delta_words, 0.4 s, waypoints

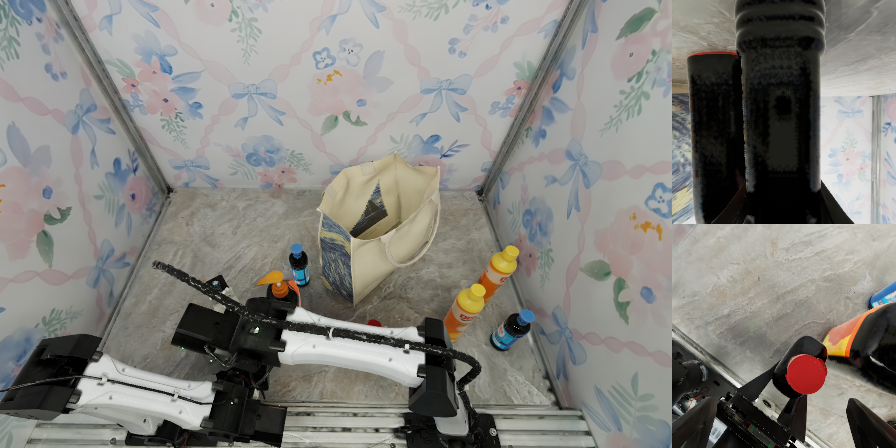R -187 633 246, -33 84 43, 82 3 57, 92. L -187 744 260, 1 40 92, -100 0 2, 39. Camera 856, 0 77 64, 100 0 0

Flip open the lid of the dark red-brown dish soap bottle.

R left 6 down 10 away 6 tipaway 2 ccw 1 tipright 1 open 1 L down 5 near 1 tipaway 0 close 39
